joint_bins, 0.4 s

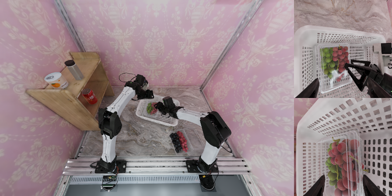R joints 31 109 66 0 -5 60, 422 -32 83, 58 46 -67, -22 -71 -67, 63. L joints -23 121 118 -58 20 -15, 449 50 195, 29 -50 -81, -30 -86 42, 80. Camera -53 66 798, 63 0 -77, 0 -100 0

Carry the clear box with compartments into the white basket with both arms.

129 130 131 126 129 129 170 141 127 101 149 133 141 215
